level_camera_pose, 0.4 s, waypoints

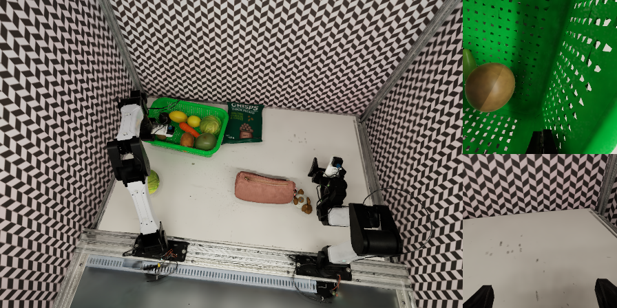R 402 861 471, 18 16 97, 98 2 -19, 82. L -333 894 605, 1 99 11, 0 11 -99, 0. Camera 978, 2 86 51, 100 -2 0
R600715368518516597598502481082 L417724401501599511500511401000

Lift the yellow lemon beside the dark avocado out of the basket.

L418722395502599510499510401000
